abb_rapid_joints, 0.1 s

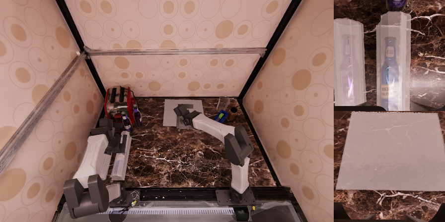R joints 37 115 91 -36 23 33, 399 -57 83, 61 -4 -79, -4 -100 2, 50. L joints 11 72 55 -60 4 10, 203 339 106, 25 -2 -97, 0 -100 2, 74. Camera -125 62 876, 64 -1 -77, -1 -100 0
T_ROB_R: MoveAbsJ [37.4,114.9,90.9,-35.8,23.3,32.8], vmax, fine, tool0;
T_ROB_R: g_MoveTo 50.1;
T_ROB_L: MoveAbsJ [10.6,71.6,55.4,-59.8,3.6,10.1], vmax, fine, tool0;
T_ROB_L: g_MoveTo 74.0;

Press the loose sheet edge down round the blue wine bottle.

T_ROB_R: MoveAbsJ [38.1,117.7,93.7,-35.3,24.2,33.9], vmax, fine, tool0;
T_ROB_R: g_MoveTo 49.8;
T_ROB_L: MoveAbsJ [9.8,73.5,59.2,-61.8,2.4,9.5], vmax, fine, tool0;
